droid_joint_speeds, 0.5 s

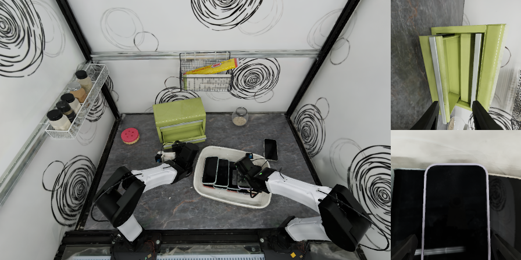R joints 36 78 38 -27 19 38, 261 -187 52, 49 -6 -87, -11 -99 1, 93. L joints -39 94 49 8 -47 -117, 394 141 138, 88 22 -41, 41 7 91, 40. Camera -126 64 887, 64 -1 -77, -2 -100 0

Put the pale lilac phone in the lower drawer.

[-0.01, -0.01, -0.01, 0.00, -0.01, -0.02, 0.40, 0.00, 0.00, 0.00, 0.00, 0.00, 0.00, 0.57]
